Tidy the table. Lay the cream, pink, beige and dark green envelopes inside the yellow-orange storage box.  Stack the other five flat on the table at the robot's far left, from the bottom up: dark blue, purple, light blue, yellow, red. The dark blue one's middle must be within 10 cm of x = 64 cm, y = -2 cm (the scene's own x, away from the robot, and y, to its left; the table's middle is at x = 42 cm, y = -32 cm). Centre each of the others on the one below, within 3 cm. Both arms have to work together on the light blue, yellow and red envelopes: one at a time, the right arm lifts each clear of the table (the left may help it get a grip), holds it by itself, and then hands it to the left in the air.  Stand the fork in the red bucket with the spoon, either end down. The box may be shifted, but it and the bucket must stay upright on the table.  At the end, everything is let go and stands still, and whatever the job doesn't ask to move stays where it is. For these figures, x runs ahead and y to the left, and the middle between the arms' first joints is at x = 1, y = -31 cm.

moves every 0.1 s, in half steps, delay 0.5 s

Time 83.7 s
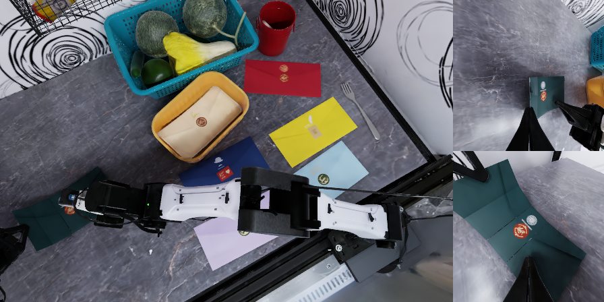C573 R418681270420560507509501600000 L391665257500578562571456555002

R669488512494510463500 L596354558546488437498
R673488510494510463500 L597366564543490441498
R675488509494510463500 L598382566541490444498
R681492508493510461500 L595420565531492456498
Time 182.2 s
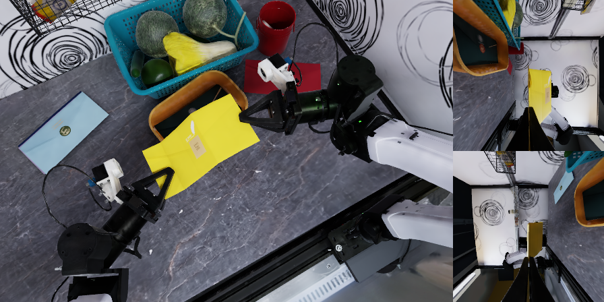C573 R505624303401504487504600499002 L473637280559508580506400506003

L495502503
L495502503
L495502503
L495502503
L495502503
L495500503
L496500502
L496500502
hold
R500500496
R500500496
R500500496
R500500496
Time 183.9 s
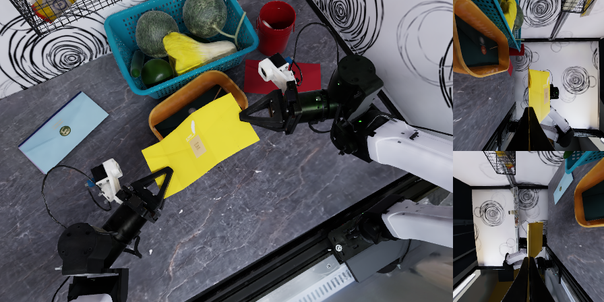C573 R505624304401504487504600499002 L472637280558508581506400506003

R504500503500502500525 L506498494502506499498
R507498517500510500500 L524500485502518499498
R527498524500512500537 L511494474499518503498
R544496528502512499537 L493490465498516505498
R570498542505516493519 L456478446494508510498
R583502551509518486500 L433466429491506516498
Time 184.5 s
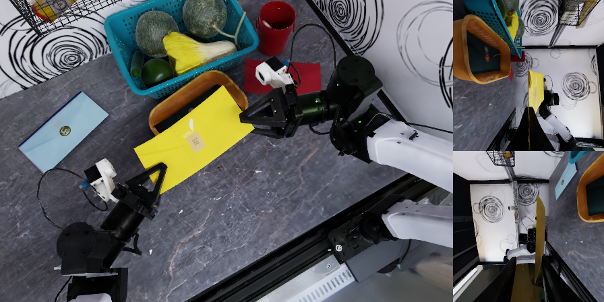C573 R505624301402504481504600498039 L469637283550509586506400507003

R569516563515524469500 L413470421485504519498
R550524573520526453500 L410482423477506521498
R538544575522528439500 L412502445473510517498
R538570580521534428500 L420514461469512514498
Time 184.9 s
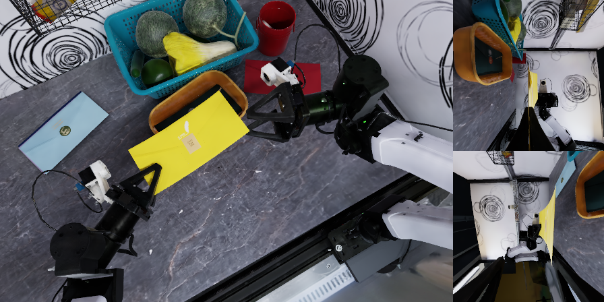C573 R510624301402504481504600497075 L465637282548511587506401509003

R545588585520538419500 L428524493472514510498
R550588582521538416500 L430528517475514509498
R553578587525538414500 L429532549480514509498
R556570593528538415500 L424530570484510508498
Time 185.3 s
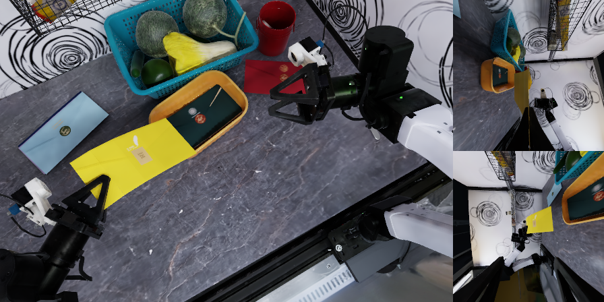C573 R519620310401514490513599505076 L443627274535517592516402513003

R555566595528538415500 L420524588489508510498
R559562598528538417500 L414522593490504512498
R562556601530540416500 L408520596490502512498
R567550600530540416500 L404520596490500512498
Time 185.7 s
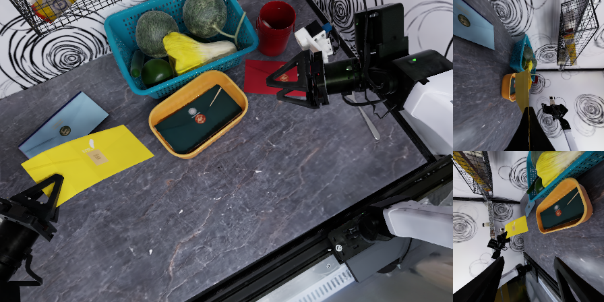C573 R522627321410543506544589509076 L423628276527533590523407528003

R568546602531540418500 L412534581492502506498
R570544603533540417500 L421552564493504504498
R571554596531538422500 L443576533491506500498
R570562590530536428500 L457588514491508500498
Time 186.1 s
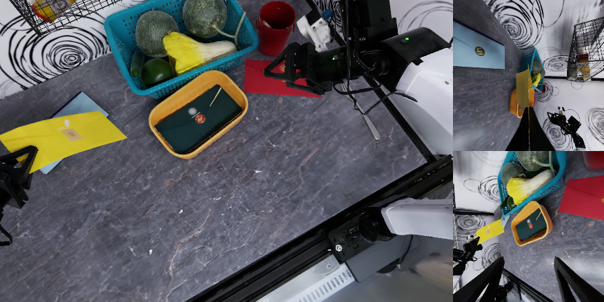C573 R526635332431569523572568510076 L406632292523542588528411536003

R566580583529532435500 L478590493490512503498
R560594579529528444500 L491582487490512507498
R552610565526524455500 L497580481488514511498
R547620554522520461500 L500582479486514512498
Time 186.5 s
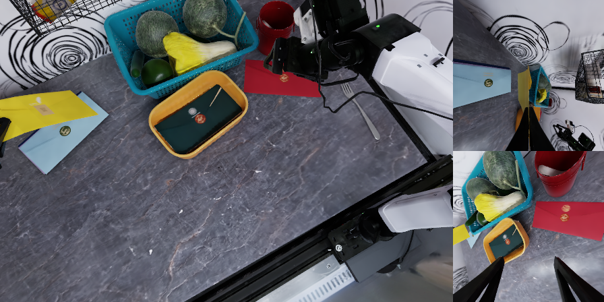C573 R529641342457583537590544506076 L390635306516546587532414540003

R538592550523516470500 L503596476483514511498
R528562549525514478500 L503606471481512508498
R523522544523512483500 L506612468481512508498
R521500536520510487500 L506612468481512508498
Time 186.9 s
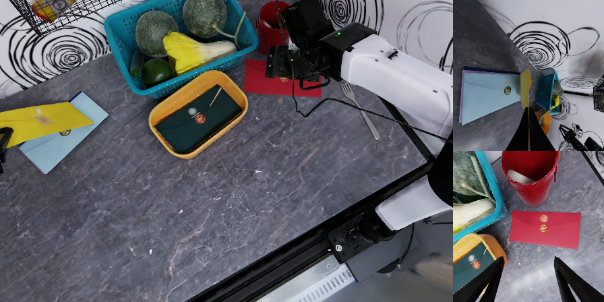C573 R535657350488588546599515498076 L380650307512554583535419547003

R522494529516510487500 L507600471483512507498
R526498523512510485500 L508584477487512505498
R529500516509510484500 L513558486492512502498
R529502516509510484500 L518538491497510499498
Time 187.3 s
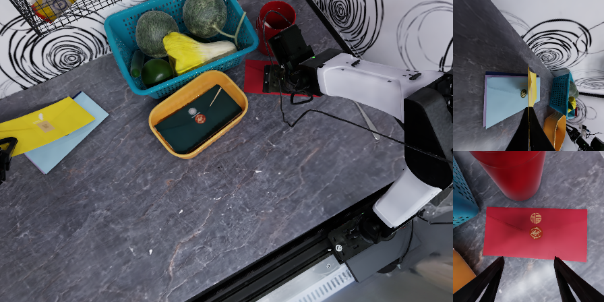C573 R538674353498587549600505495076 L377661304507561579542427553003

R527502513508508485500 L520526491500510496530
R522502511505506488500 L521522493501510493530
R517500507504504491500 L521518489502510492521
R512498505502502495500 L520514487502510492500
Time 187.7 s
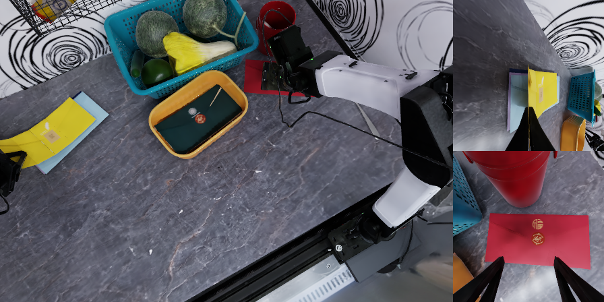C573 R537674355498585553600506495076 L375673300504569572547435560003

R506498503 L521504480502510490500
L522492473502510492500
L529472464504512491540
L537448458504512491540
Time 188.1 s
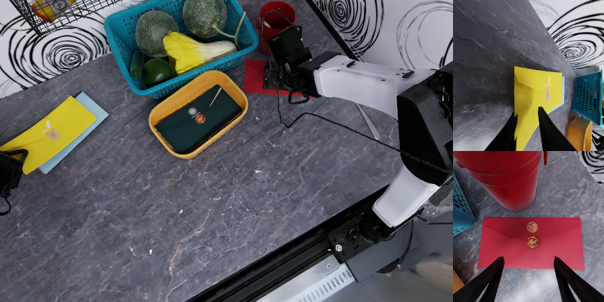C573 R539674356503583555600501492076 L374675299502570571548437561031

L545410465507512492540
L553386472510514493523
L557394479510514493513
L559420480506514490500
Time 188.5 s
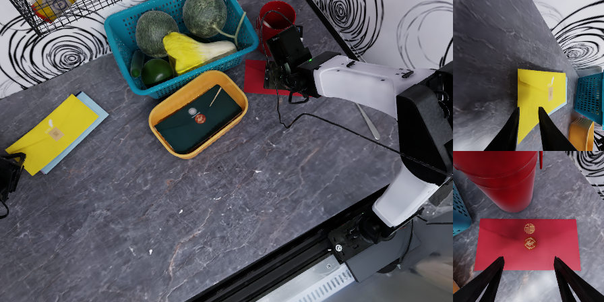C573 R540674357506583556600499491076 L372677296502571570548438562041

L555460484504514486500
L551486489503514485500
L546496494503514485500
L543494495504514486500
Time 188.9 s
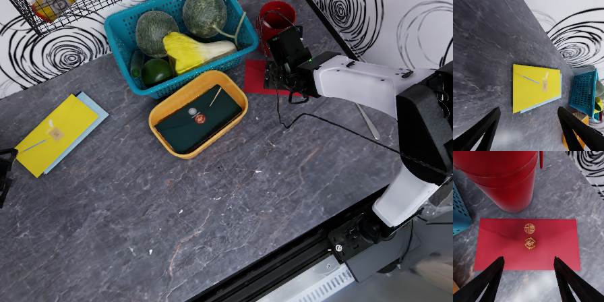C573 R540674357506583556600499491076 L373668292501572570548439563090

L540490499505514488500
L538490500508514489500
L534488500506512490500
L527486504507510492500
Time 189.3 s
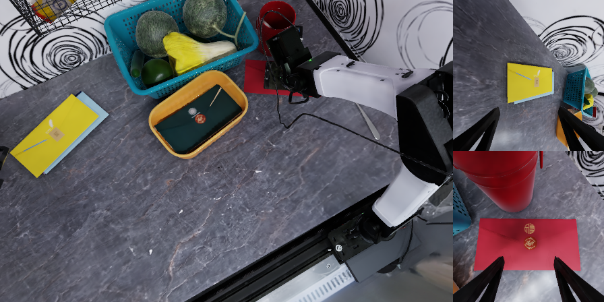C573 R540674357506583556600499491076 L375659289500571570549439562092

L516484505507506496500
L510488506504504498500
L506494503
hold
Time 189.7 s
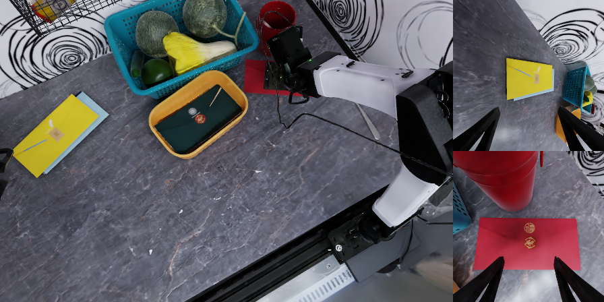C573 R540674356505583555600499492076 L377660289504571570548437561092

hold
L496500502
L496500502
L496500502
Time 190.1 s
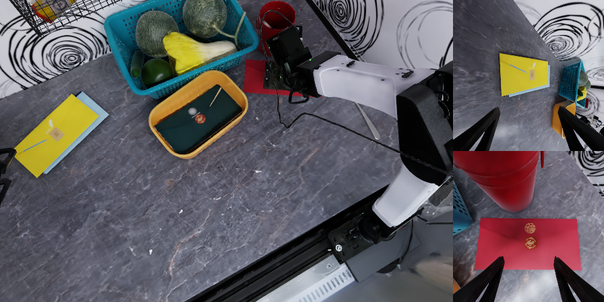C573 R540674357505583555600499492076 L380658289508569572548434558092

L496500502
L496500502
L496500502
L496500502
L496500502
L496500502
L497502499
L497504499
L497504499
L499504498
R500518504 L499504498
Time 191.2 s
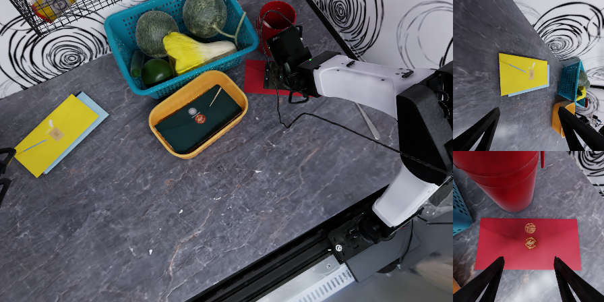C573 R540674357505583555600499492076 L380657289508569572548434558092

R498536508 L500506500
R496544509 L500504500
R498544508 L500504500
R500532504 L500504500
R501530502 L500504500
R509540486497498499500
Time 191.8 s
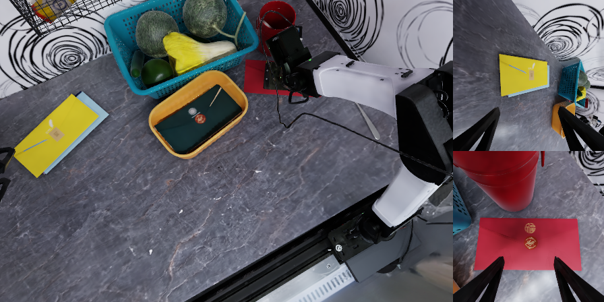C573 R540674357505583555600499492076 L379657289508569572548435558092

R513552473489498497500
R517552464484498495500
R519554458480498492500
R522554452480496492500
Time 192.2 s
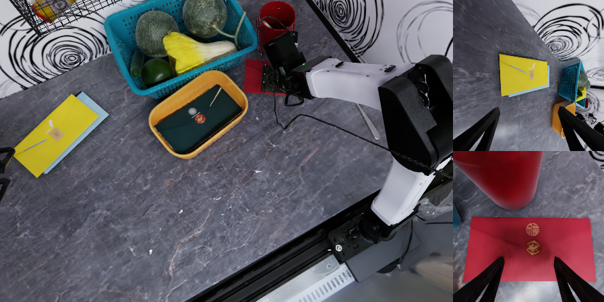C573 R539681358505583555600499492076 L379657289508569572548435558092

R526554446480494492500
R528552433480490492500
R534550423479486491500
R539550407477482490500
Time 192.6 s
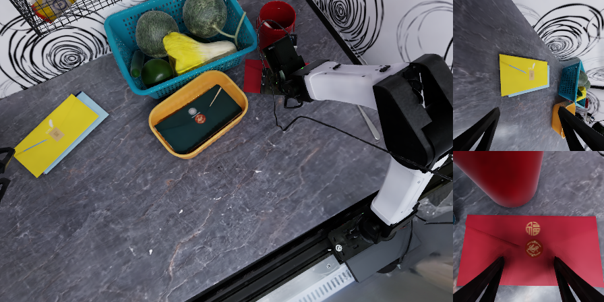C573 R539683358505583555600500492076 L379657289508569572548435558092

R541550397475480491500
R542550392475476491500
R541548390474474489500
R540548391474474489500 L522502504501504502460
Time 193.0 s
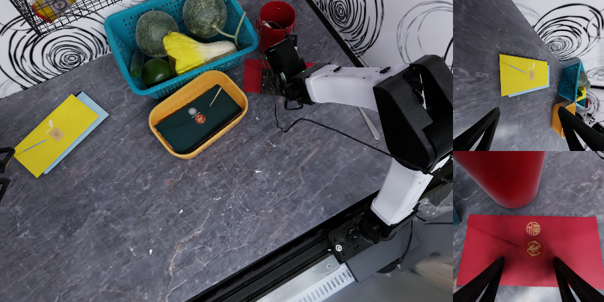C573 R539683358503582557600501493076 L379657289508569572548435558092

R540546391474474489500 L542500507502506504460
R542546392475474491500 L588498517503514505460
R544546391475472491500 L623488523505518509460
R542544392477472490500 L648464532509522513460
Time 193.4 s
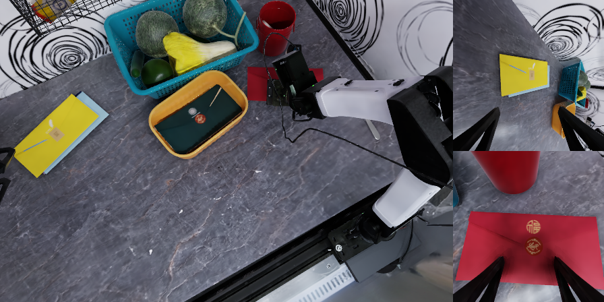C573 R541683352499581559600501500076 L379657289508569572548435558092

R540544393477474490500 L654448538514522518475
R539544394477474490500 L652450539515522519493
R540544395477474490500 L650462536514520518500
R540542400477476490500 L648470532513518516500
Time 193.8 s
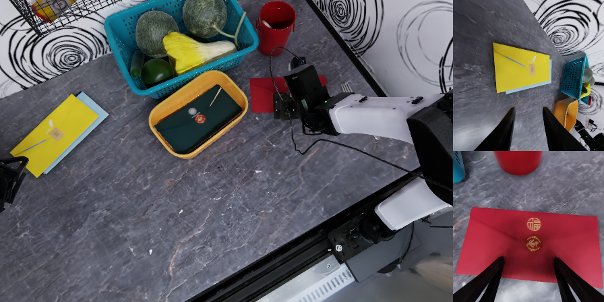C573 R544683342492581558599501512076 L388662290512571569550436558035

R539542402477476490500 L648472532513516516500
R537542408478480489500 L647468533513516516500
R534542414478484489500 L648464535515516515500
R532542424478490489500 L645466534514516513500
